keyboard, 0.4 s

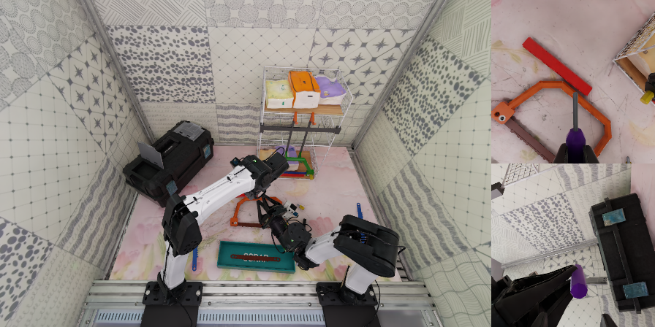R 69 701 394, -49 -9 87, -34 93 -10, 41. L 30 687 449, -13 87 48, 73 -25 64, 13. Camera 894, 1 78 63, 100 -1 0

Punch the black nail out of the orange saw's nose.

L> x13
